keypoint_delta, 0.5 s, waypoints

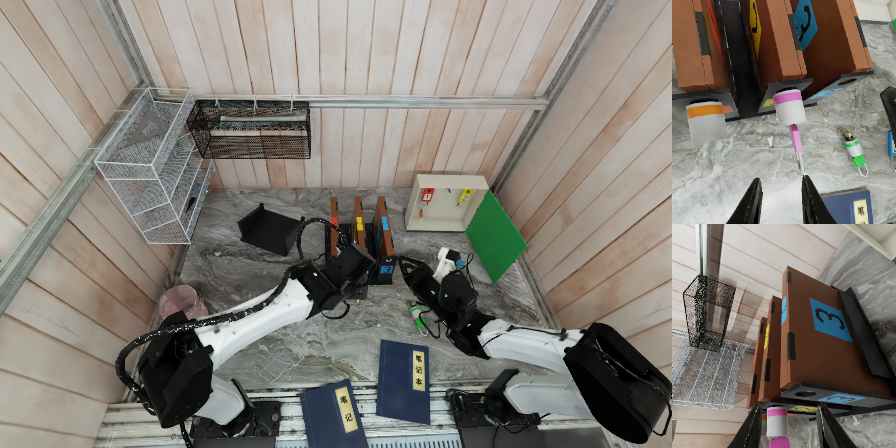R 192 711 435, -45 21 87, 44 90 1, 40. L 55 708 381, 30 79 54, 95 -26 -17, 27. Camera 878, 1 78 62, 100 -1 0

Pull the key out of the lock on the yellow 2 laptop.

R534487540521520512551498514 L528502508489505507479510490
